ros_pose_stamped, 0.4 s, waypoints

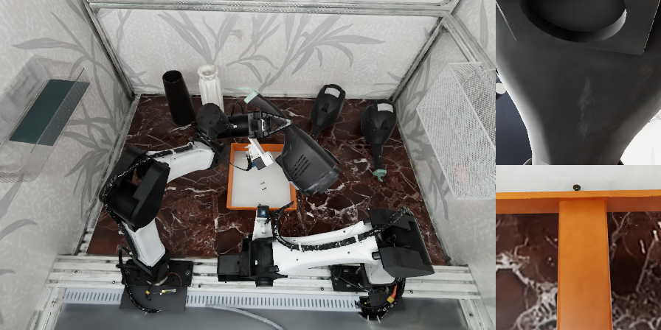R 89 5 85, 61 -1 -79, 0 -100 1, 28. L 308 -47 334, -6 -97 22, 64 -21 -74, 45. Camera -128 41 832, 53 1 -85, 3 -100 0
right_pose: {position: {x: 0.0892, y: 0.0052, z: 0.0850}, orientation: {x: 0.946, y: 0.001, z: 0.323, w: 0.007}}
right_gripper: {position: 0.0280}
left_pose: {position: {x: 0.3076, y: -0.0471, z: 0.3337}, orientation: {x: 0.236, y: 0.579, z: -0.740, w: 0.248}}
left_gripper: {position: 0.0452}

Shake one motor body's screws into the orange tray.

right_pose: {position: {x: 0.0891, y: 0.0051, z: 0.0848}, orientation: {x: 0.946, y: 0.001, z: 0.323, w: 0.007}}
right_gripper: {position: 0.0000}
left_pose: {position: {x: 0.3573, y: -0.0244, z: 0.3142}, orientation: {x: -0.052, y: 0.639, z: -0.755, w: 0.140}}
left_gripper: {position: 0.0000}
